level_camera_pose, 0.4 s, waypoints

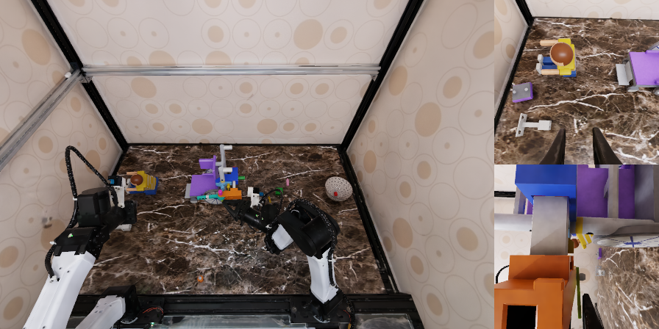R -72 758 435, -87 -3 49, -1 100 5, 12. L -384 679 384, -5 66 75, 100 0 6, 27. Camera 888, 1 77 64, 100 -1 0
R482689359413497549499600505012 L404670346495566575600500506027

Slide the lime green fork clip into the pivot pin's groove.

R482689358412497548499600504017 L404670346495566575600500507027
